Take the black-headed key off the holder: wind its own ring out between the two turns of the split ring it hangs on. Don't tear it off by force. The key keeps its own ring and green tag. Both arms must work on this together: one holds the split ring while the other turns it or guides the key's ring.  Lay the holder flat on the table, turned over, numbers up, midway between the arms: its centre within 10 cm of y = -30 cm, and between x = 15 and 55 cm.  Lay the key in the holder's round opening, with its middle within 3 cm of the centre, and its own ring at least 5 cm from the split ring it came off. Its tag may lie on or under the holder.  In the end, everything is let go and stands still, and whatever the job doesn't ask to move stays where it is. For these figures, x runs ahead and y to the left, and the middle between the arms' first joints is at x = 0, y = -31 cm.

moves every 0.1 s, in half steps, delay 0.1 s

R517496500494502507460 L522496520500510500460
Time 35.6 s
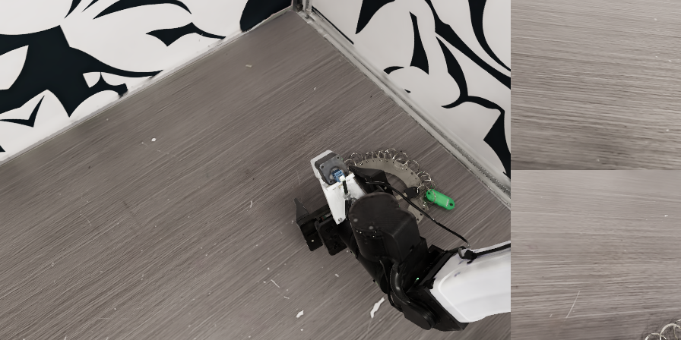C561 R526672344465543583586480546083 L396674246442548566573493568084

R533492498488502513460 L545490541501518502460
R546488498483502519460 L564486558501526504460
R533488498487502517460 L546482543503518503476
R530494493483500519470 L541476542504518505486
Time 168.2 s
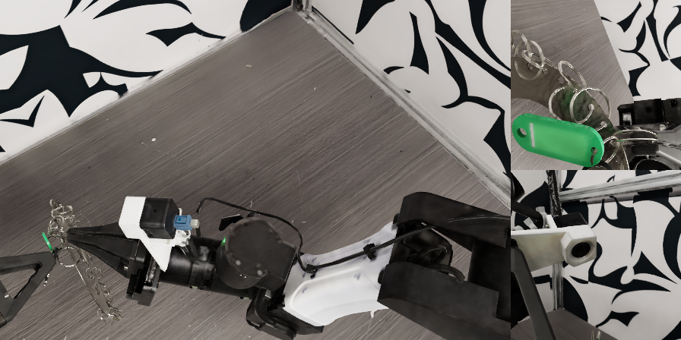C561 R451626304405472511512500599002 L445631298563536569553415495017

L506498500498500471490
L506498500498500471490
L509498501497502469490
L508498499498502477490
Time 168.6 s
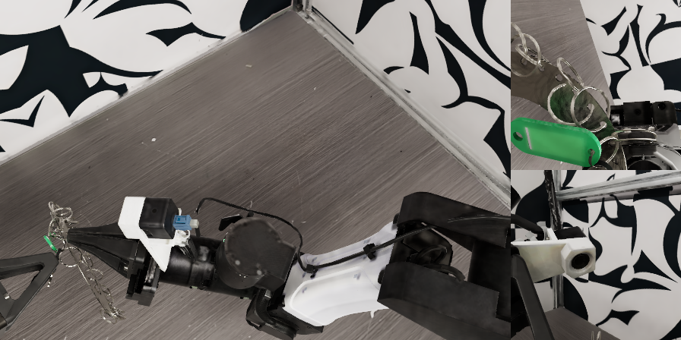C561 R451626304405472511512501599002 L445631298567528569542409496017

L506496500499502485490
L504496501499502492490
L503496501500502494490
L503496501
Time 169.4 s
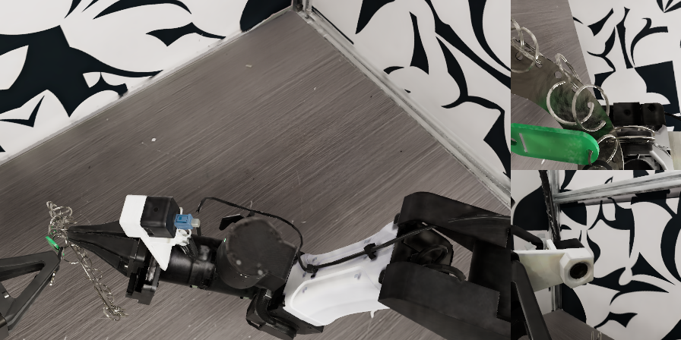C561 R451626305405471512512501599002 L446630298569524569536407497017

R497506499 L502504499
R497506499 L500504500
R497506499 L500504500
R497506499 L500506500
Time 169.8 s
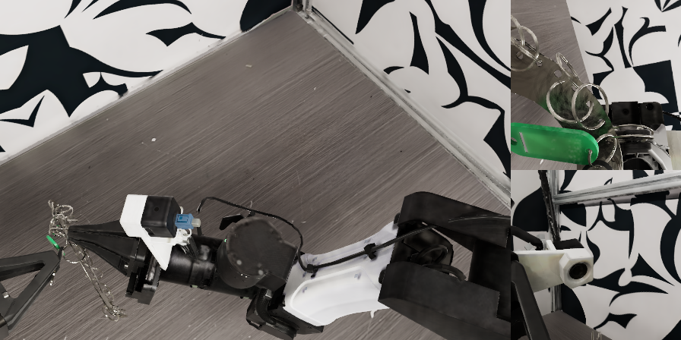C561 R451625305405471512512500599002 L446630298569524569536407496017

R497506499 L502506499499500498490
R497506499 L504506499498500494490
R497506499 L506506498497500492490
R497504499 L508506497497500491490
R497504499 L509504497496500489490
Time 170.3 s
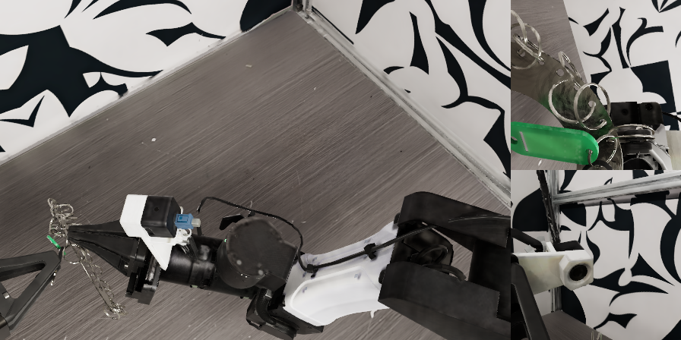C561 R451626305405471512512501599002 L446631298569522569534406495017

R497504499 L509504497496500489490
L509502497497502491490
L509500497495502493490
L509500497496502495490
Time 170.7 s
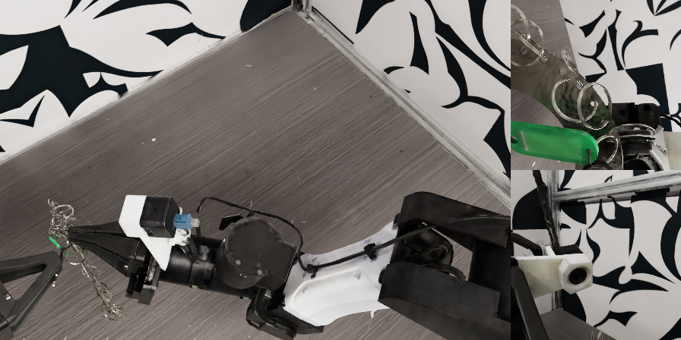C561 R451626305405472512512501599002 L446631298569520569530405496017

L508500497
L507500495
L505502496
L505502496
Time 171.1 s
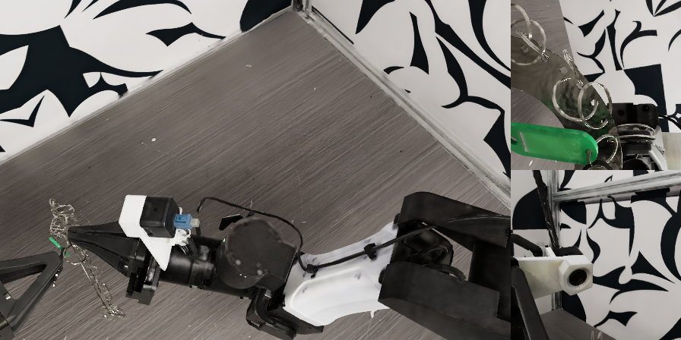C561 R451626305405472512512501599002 L447631298570519569530405497017

L503500497
hold
hold
hold
R501500502500500500515
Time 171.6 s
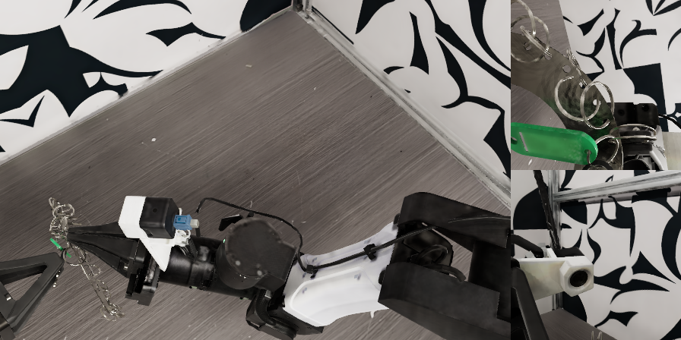C561 R451626304405472512512501599002 L447631298570519569529404497017

R501500502500500500515
R500504500500500500510
R498518494500498494500 L495488508507498506490
R495526493498496490500 L493480511511498507490
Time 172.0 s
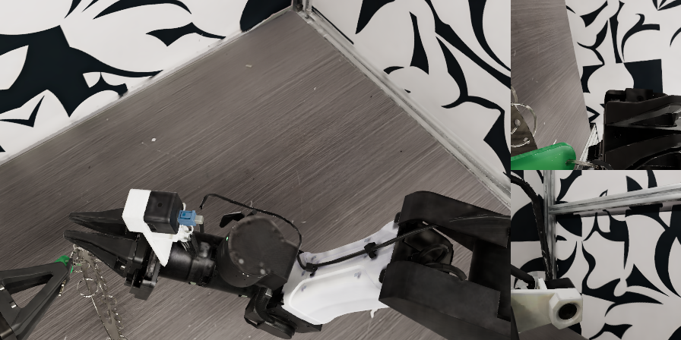C561 R452623306406467514514500599015 L448634296572520567526403502017

R495526493498496490500 L493480511511498507490
R495526493498496490500 L493480511511498507490
R495524493498496490500 L493482511509498507490
R497522492497496492500 L495484508508498505490
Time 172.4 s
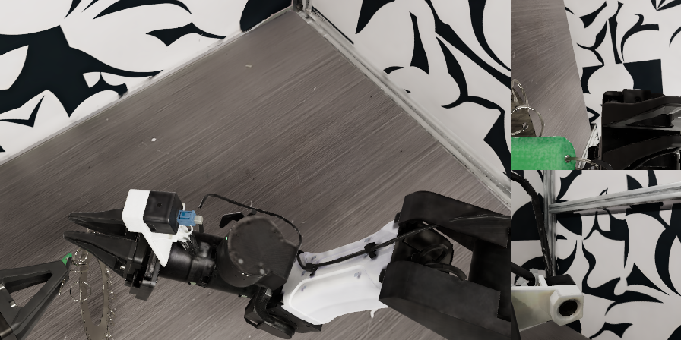C561 R451624305406469513514500599015 L448633296571520567527404500017

R498518494498498494500 L495486508507498506490
R501512496 L496494506
R499508496 L497496503
R499504496
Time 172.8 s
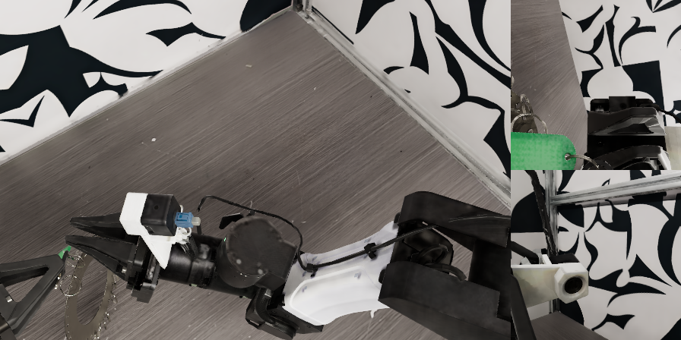C561 R451626305405471513513501599015 L447631297571519568529404497017

hold
hold
hold
hold
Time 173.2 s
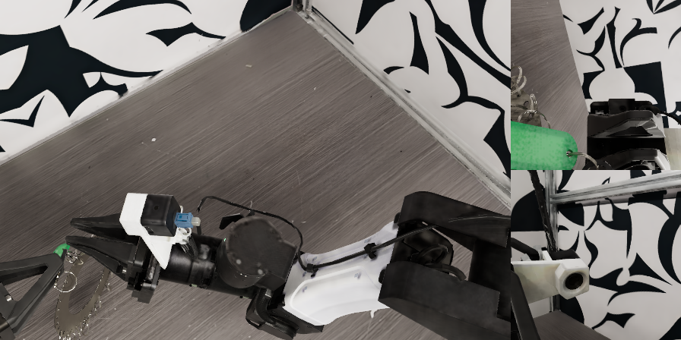C561 R451626305405471513513501599015 L447631298570520569530405497017

R511506500498500490500
R521510499497500480500
R530508495497500474500
R535484496499500475500
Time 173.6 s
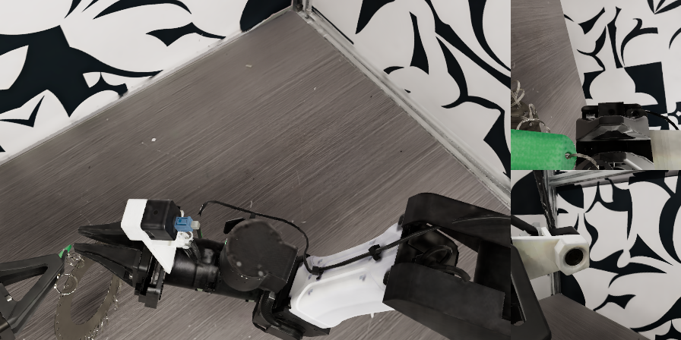C561 R453631304403482513513503599015 L447632297570520568529404498017

R528474500500494472500 L504496501509500512490
R519484506500490466500 L506492504516502526490
R514496508498488460500 L508486505522502537490
R508500505497486456500 L512480504525504544490
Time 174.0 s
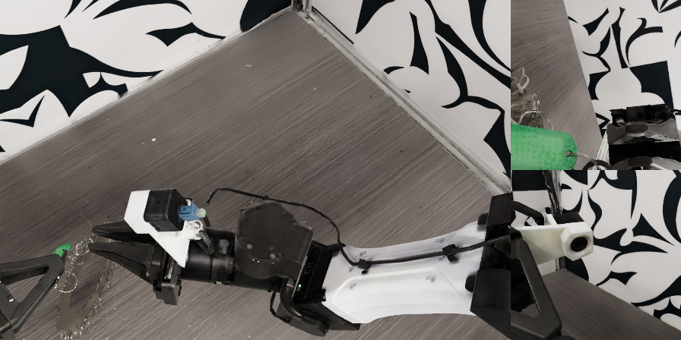C561 R457629304401497510510502599015 L447632298569523569537407493017

R503490503499484458500 L511480502525506546490
R505484502500482460500 L511478500524506549490
R509484501500482460500 L509478501523508551490
R513488500499480458500 L511478500519508553490
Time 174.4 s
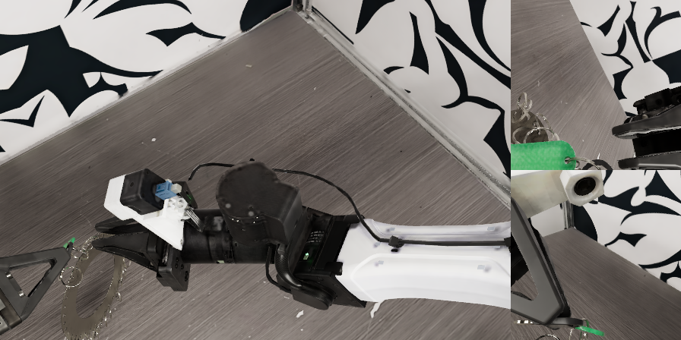C561 R457629306402518503504501600015 L448630300565530570556419482017

R514488497501480457500 L510480498517510553490
R516486496502480459500 L509482497513510553490
R517488494504480458500 L507484495511510553490
R517494494503480456500 L507484495507512553490
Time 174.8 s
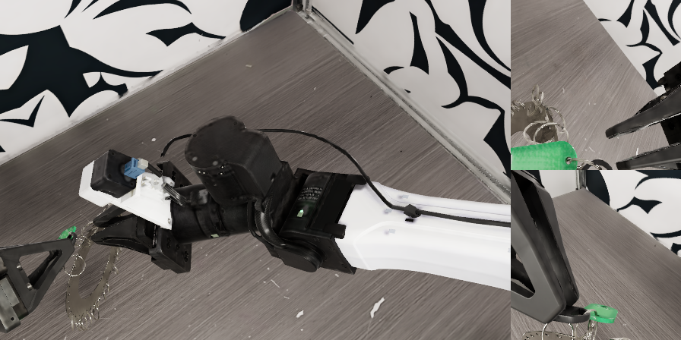C561 R457627306407537496496500600015 L449626301560540569574438473017

R516504496502482454500 L507488495502512552490
R516518498501482451500 L505494496500512551490
R520526497498486460500 L502512495495508538490
R521522494499490473500 L500530494491504522490
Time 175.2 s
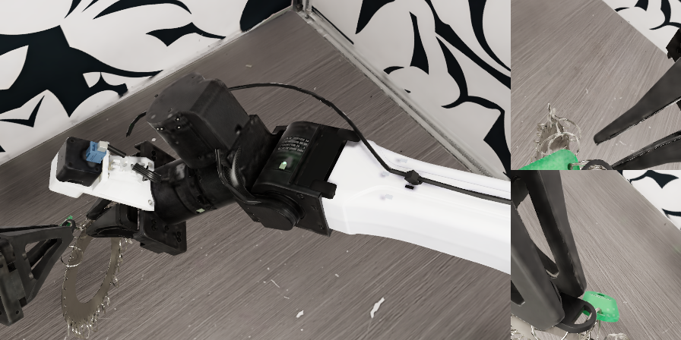C561 R457626307417555490488499599015 L451619301552551569585462465017

R523516492496494484500 L497540497488502509490
R514502497497496492500 L497536499491500503490
R504492501 L499530503492500501490
R503488501 L499524504
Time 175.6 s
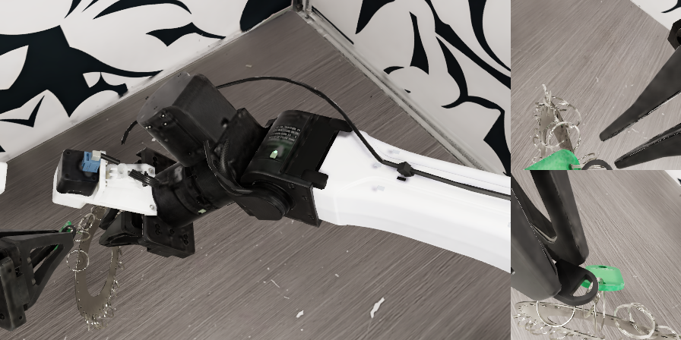C561 R460629306421560488486501599015 L450621300550555567586464465017

R499486503 L499522504
R499490503 L501514504
R498494501 L503504501
L502496499
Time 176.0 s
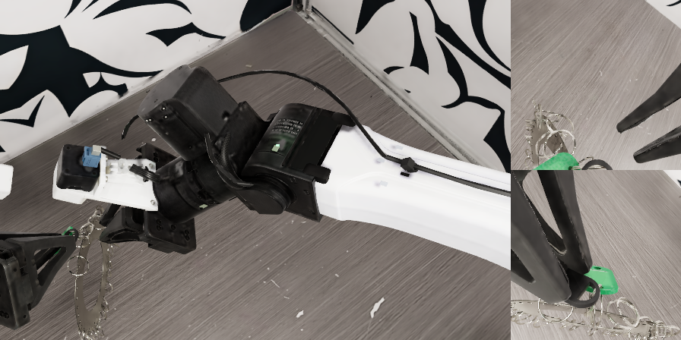C561 R460627306421559488486501599015 L450625301550557566586462467017

L502496499
L502496499
L502496499
hold
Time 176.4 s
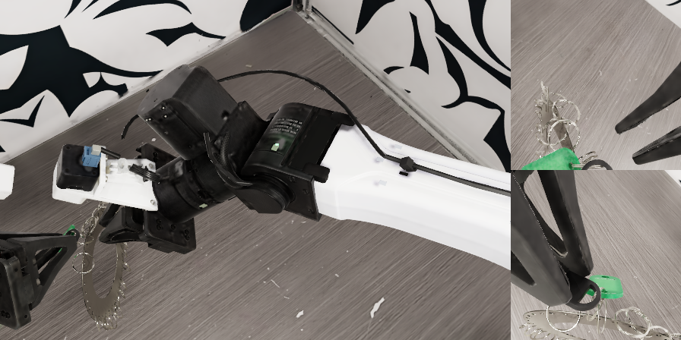C561 R459627306421560487485502599015 L450625301550557565586462466017

hold
hold
hold
hold
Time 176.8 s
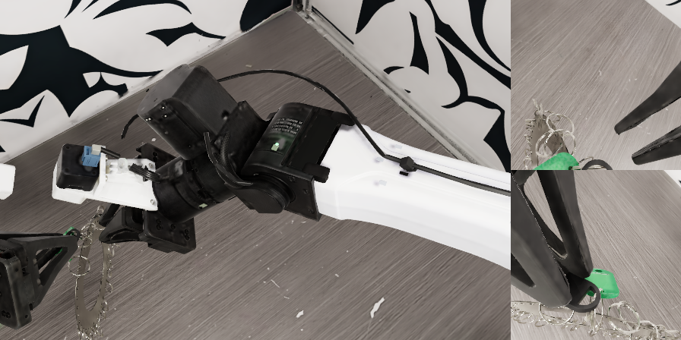C561 R459627306421560487485502599015 L451625301550557565586462466017

hold
hold
hold
hold
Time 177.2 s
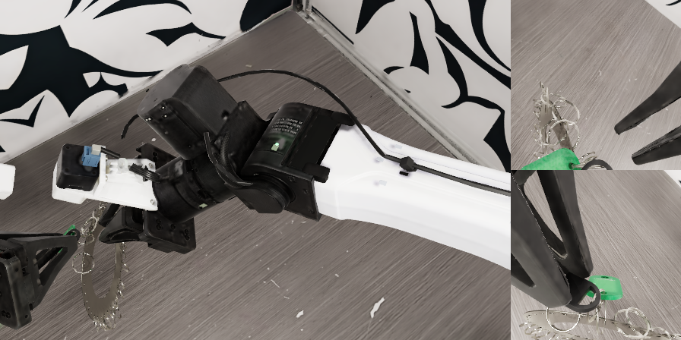C561 R459627306421560487485502599015 L451625301550557565586462466017

hold
hold
hold
hold
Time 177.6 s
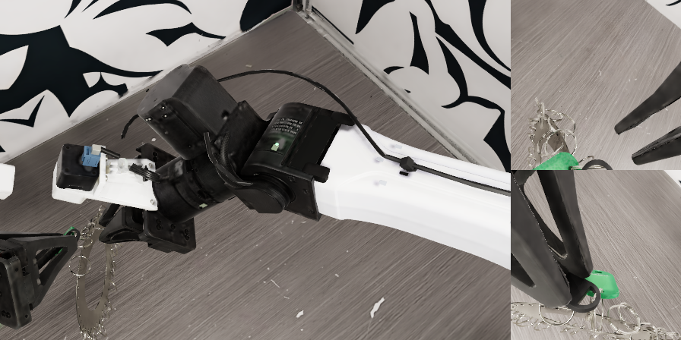C561 R459627306421560487485502599015 L451625301550557565586462467017

hold
hold
hold
hold
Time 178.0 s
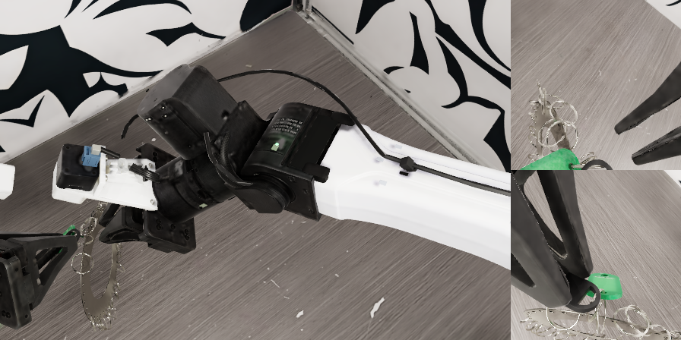C561 R459627306421560487485502599015 L451625301550557565586462467017

hold
hold
hold
hold
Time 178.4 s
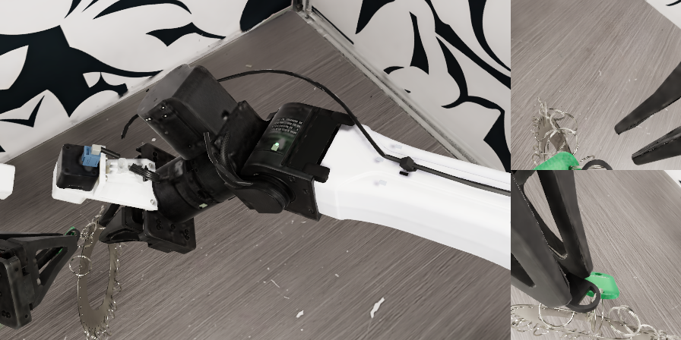C561 R459627306421560487485502599015 L451625301550557565586462467017

hold
hold
hold
hold
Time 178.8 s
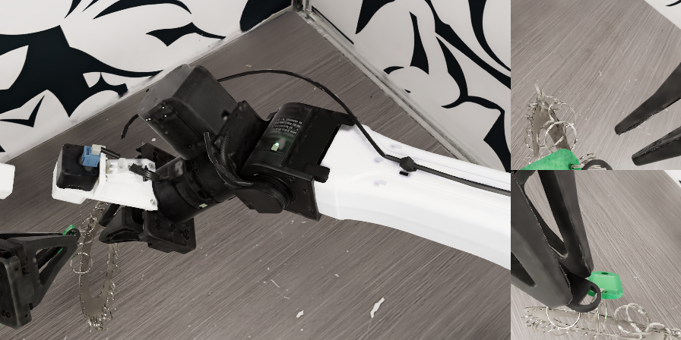C561 R459627306421560487485502599015 L450624301550556566586462467017

hold
hold
hold
hold
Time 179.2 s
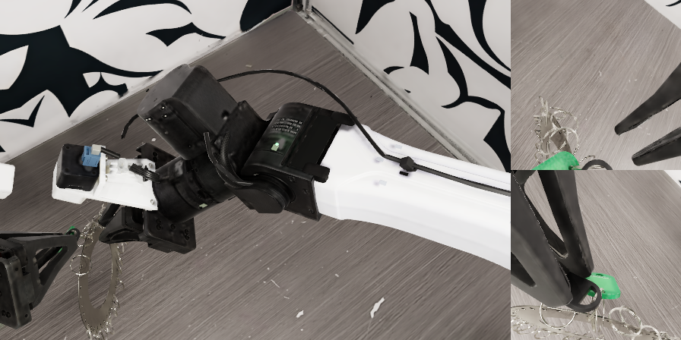C561 R459627306421559487485502599015 L451624301550556566586462466017

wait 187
R496506499
R489512500
R485518501
R484522502
R484524502
R483522500
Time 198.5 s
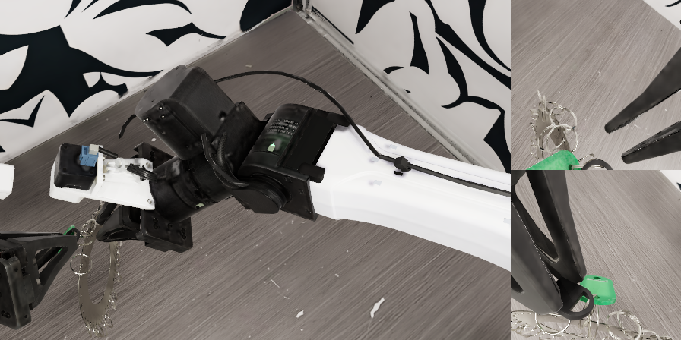C561 R458629307420559488486501599016 L451624301550556566586462466017

R484518497
R483518495
R482516498
R484512497
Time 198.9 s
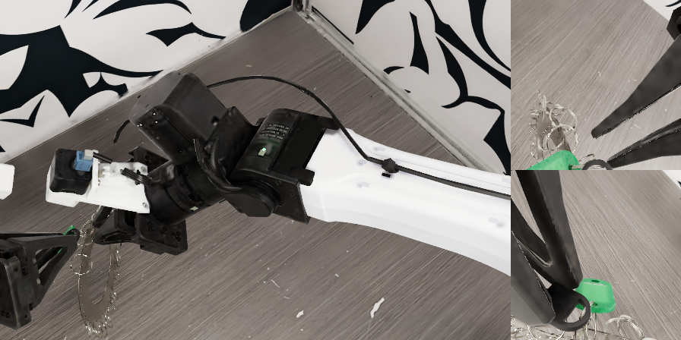C561 R457630307420559488485501599016 L451624301550556566586462466017

R489510498
R491504499
R491502499
R493502498
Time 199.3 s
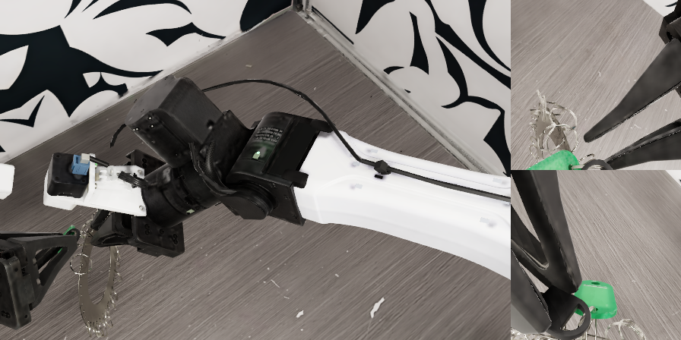C561 R456631307421560488485501599016 L451624301550556566586462466017

R493502498
R493502498
R496502499
hold
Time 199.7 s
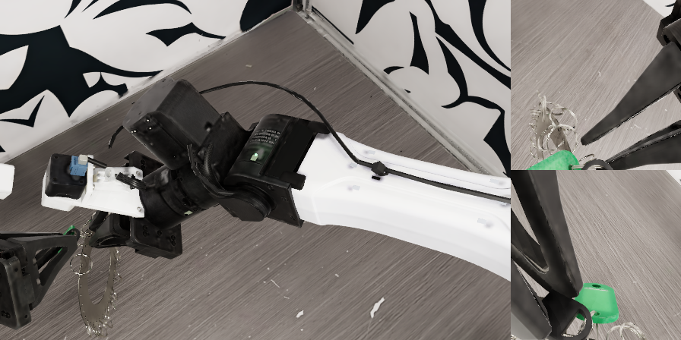C561 R455632306421560488486502599016 L451624301550556566586462466017

R498496501
R498496501
hold
hold
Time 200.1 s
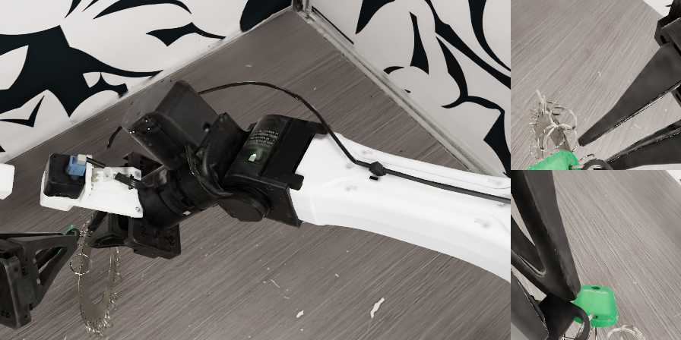C561 R455631306420559488486501599016 L451624301550556566586462466017

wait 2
R500500500500500500495
R500500500500500500495
R500500500500500500495
R500500500500500500495
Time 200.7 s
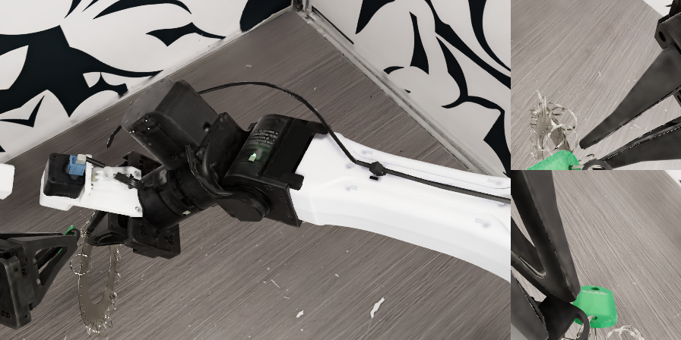C561 R455631306420559488486501599010 L451624301550556566586462466017

R500500500500500500495
R500500500500500500495
hold
R503502497
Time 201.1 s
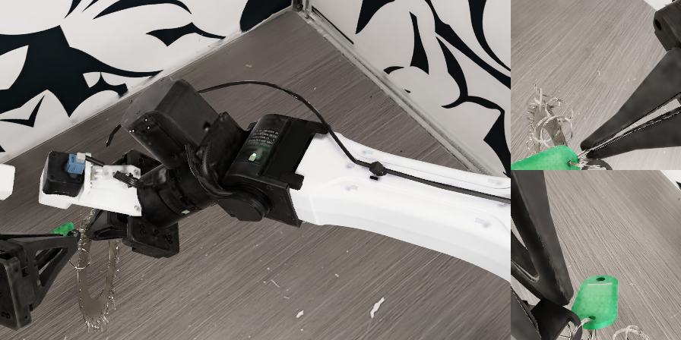C561 R455631307420559489487501599002 L451624301550557565586462467017

R503502497
R503502497
R502502495500498500507
R502502495
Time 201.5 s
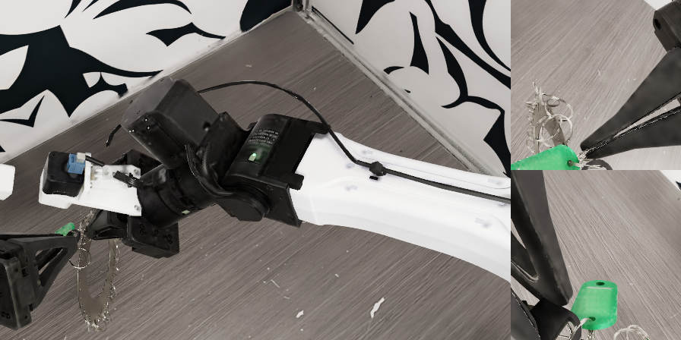C561 R455631307420559489487501599002 L451624301550557565586462467017

R503502497
R503502497
R503502497
R503502497
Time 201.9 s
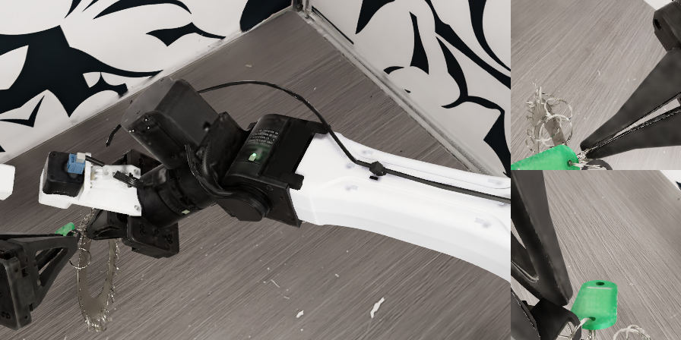C561 R455631307420559489487501599002 L451624301550557565586462467017

R503504497
R503502497
R503502497
R503502497
R503502497
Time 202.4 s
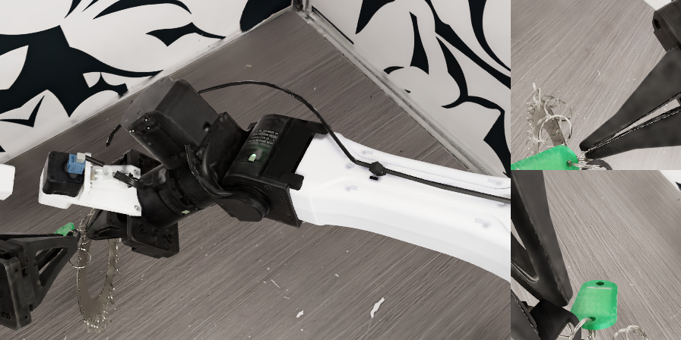C561 R455631307420559489487500599002 L451624301550557565586462467017

R503502497
R503502497
R503502497
R503502497
R503502497
R503502497
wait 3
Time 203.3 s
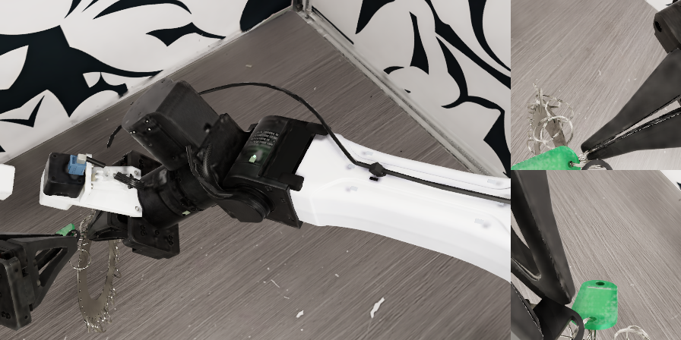C561 R455631307420558489486500599002 L451624301550557565586462467017

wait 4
R499498498497504510500 L497498499501498502490
R497498499497508520500 L494498496502496506490
R495494498495510532500 L492496495501494508490
R487484500495514538500 L489488493502494512490
R481472505495514544500 L481478494506490515490
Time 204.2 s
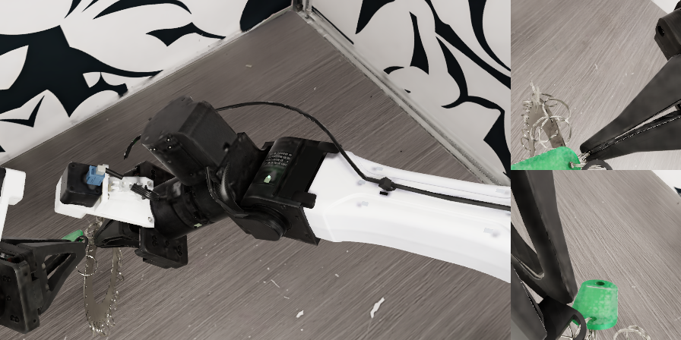C561 R456634306414551491489500599002 L452627300551558563586461467017

R479468506495516544500 L478476491507488519490
R476464505496516546500 L471474491507484519490
R476460509496518546500 L468472493506482517490
R477458513498522548500 L465472498506480515490
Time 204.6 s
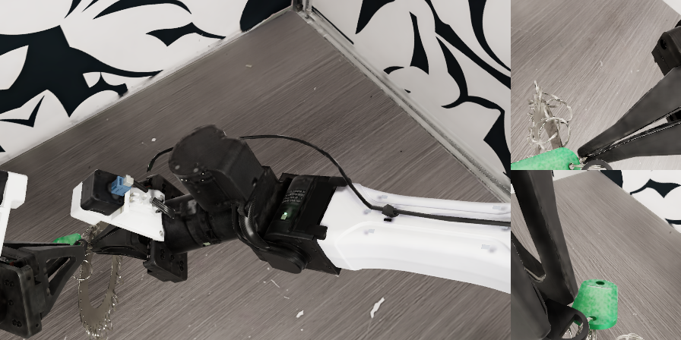C561 R455634304406534493493501600002 L452626299547560565588464469017

R478460516498522548500 L463474499505478513490
R479462518499524549500 L460478500503476514490
R477462519499522549500 L456480501503474514490
R476466522499524549500 L454484502501472515490
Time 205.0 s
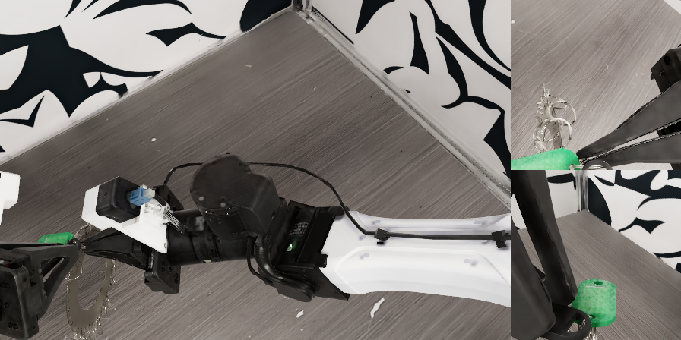C561 R453632303401516500500500600002 L451624298543560567590466472017

R479468523500524551500 L451488501501472515490
R480466522502524551500 L451486501501472515490
R484462521502524552500 L457484499503472514490
R489456521502520546500 L464490496500478500490
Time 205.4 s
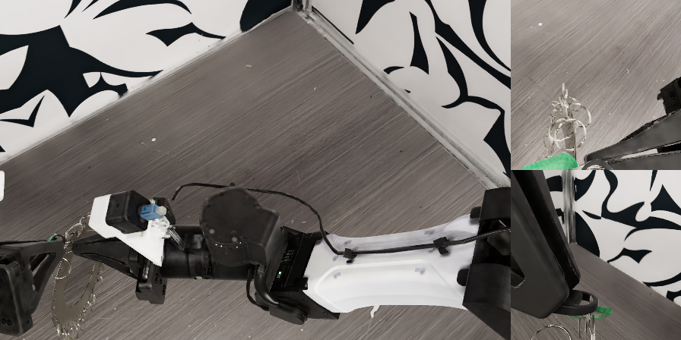C561 R450632303400500506506499600002 L446623299534562571594471481017

R497458522499516539500 L472496493498484488490
R502460523499514532500 L475502494497488480490
R501464521498512530500 L474508493494490472490
R501468521498510529500 L476516494492492471490
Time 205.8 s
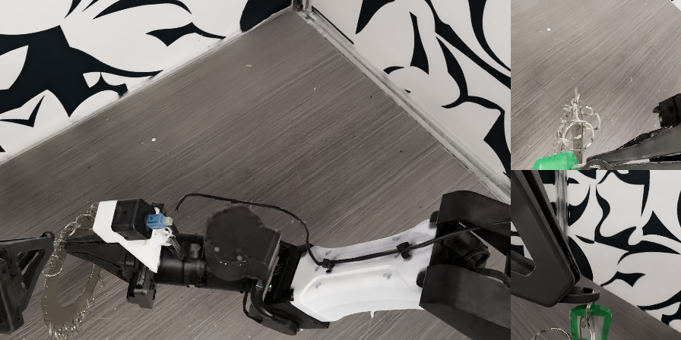C561 R449630303401489509509498600002 L444622299536558573591463484017

R502472518498510529500 L476522494488492468490
R502476518497508522500 L482526498489494476490
R502480518496510518500 L485528499490494484490
R502480518495510517500 L485530501490494491490
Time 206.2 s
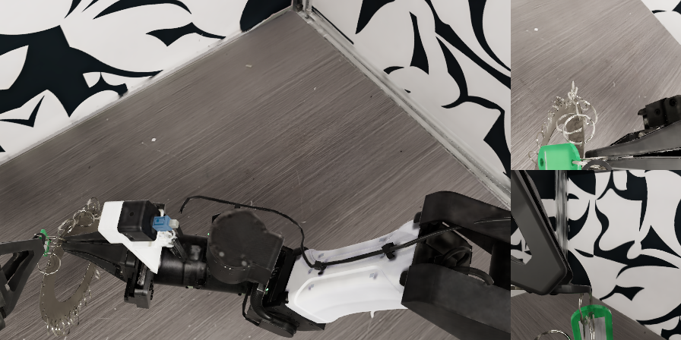C561 R449629303402484509509498600002 L444621298542555573588454484017

R503480520495510517500 L485530501490494495490
R502482518497508514500 L485532499490494495490
R501482515498506511500 L484532497488494496490
R502482512499506509500 L487530498490494495490
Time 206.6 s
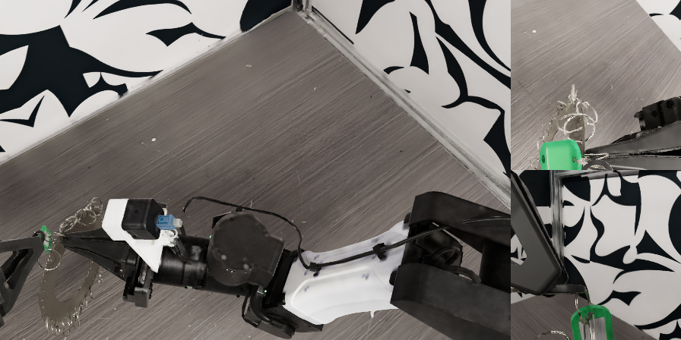C561 R449630304402481511512501599002 L443621299541554573587453485017

R501480508501504508500 L492526496490496497490
R502478506503502508500 L496518495493498498490
R501482502504500505500 L499512496
R500484500 L501510496
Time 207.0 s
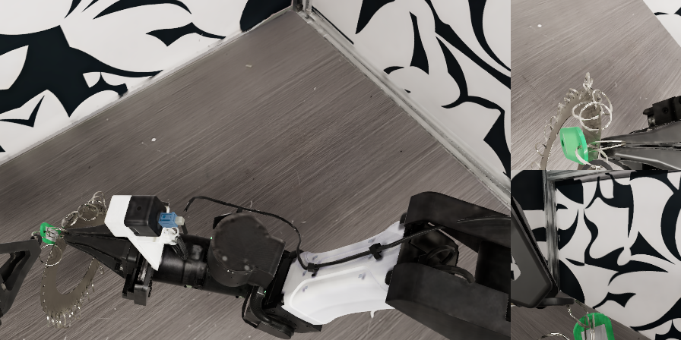C561 R449629305403480513513502599002 L442623299541555573587452487017

R499484498 L501510496
R499486498 L501510496
R499486496 L501510497
R499490496 L501508497
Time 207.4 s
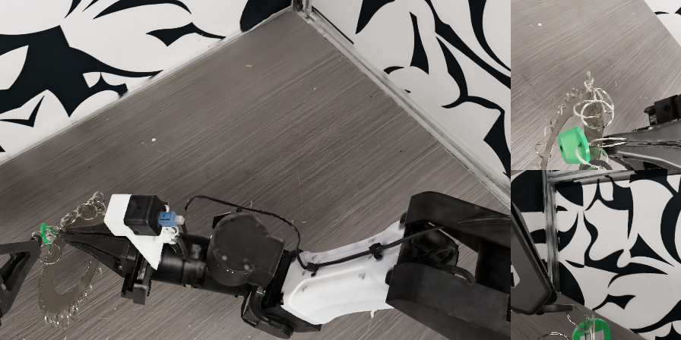C561 R449629305403480514514501599002 L442624298541556572587452488017

R499490496 L499508498
R499492498 L499506498
R501492497 L500504500
R501496497
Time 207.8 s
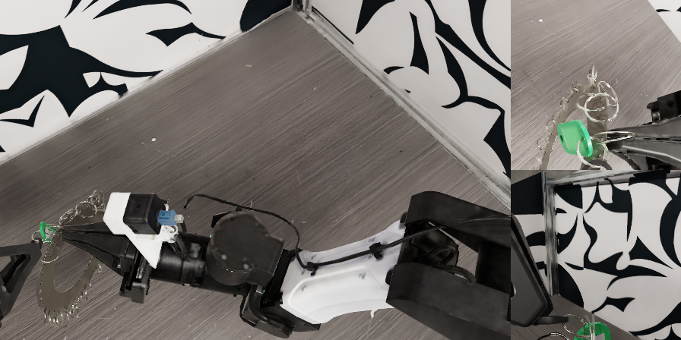C561 R449628306403479514514501599002 L442625298541557571587451489017

R501498496
R501498496
R501498497
hold
hold
R501498496
R501498496
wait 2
L501504502500500489490
L503508501498500477490
L503514501496500465490
